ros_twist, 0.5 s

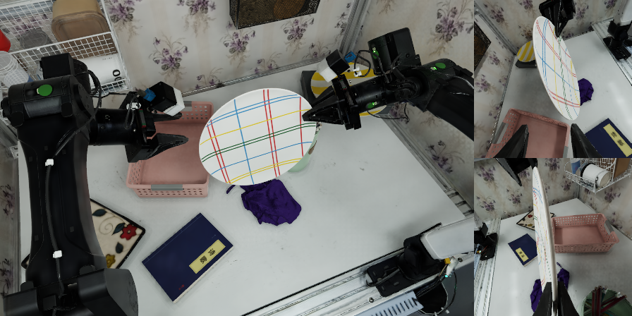R 310 -135 294, 26 89 -38, 94 -33 -11, 4. L 329 131 340, 9 -86 -51, -95 7 -29, 42. Camera -50 161 779, 53 -20 -83, -36 -93 0

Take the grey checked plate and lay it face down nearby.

right_twist: {linear: {x: 0.001, y: -0.001, z: 0.001}, angular: {x: 0.00, y: 0.00, z: 0.00}}
right_gripper: {position: 0.000}
left_twist: {linear: {x: 0.001, y: -0.001, z: 0.002}, angular: {x: 0.00, y: -0.01, z: -0.01}}
left_gripper: {position: 0.042}
